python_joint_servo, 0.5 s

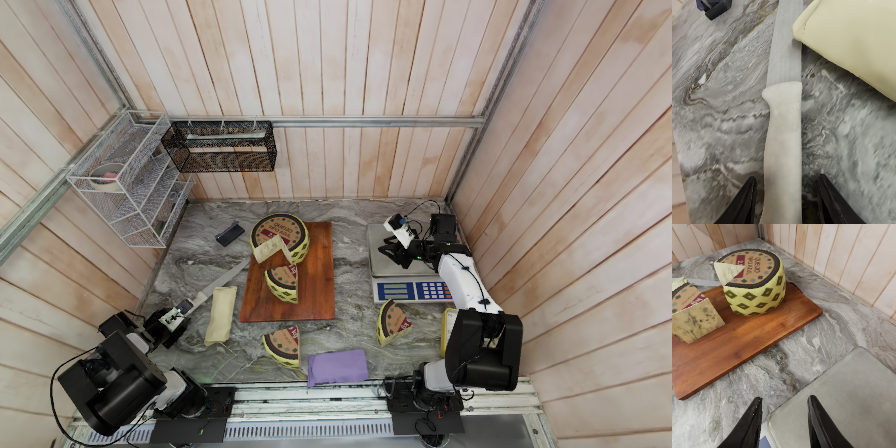R joints -8 83 60 -28 -50 -44, 367 -225 197, 50 71 -50, 82 -58 -1, 31. L joints 51 73 17 -3 41 87, 232 411 25, 74 -13 -66, -54 -70 -47, 47. Camera -114 -66 890, 63 -2 -77, -2 -100 0
right.servo_j([-0.134, 1.456, 1.052, -0.488, -0.868, -0.763])
right.gripper.move(0.031)
left.servo_j([0.886, 1.278, 0.293, -0.056, 0.722, 1.520])
left.gripper.move(0.047)

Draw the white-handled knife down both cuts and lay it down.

right.gripper.move(0.030)
left.servo_j([0.889, 1.257, 0.300, 0.017, 0.708, 1.482])
left.gripper.move(0.048)
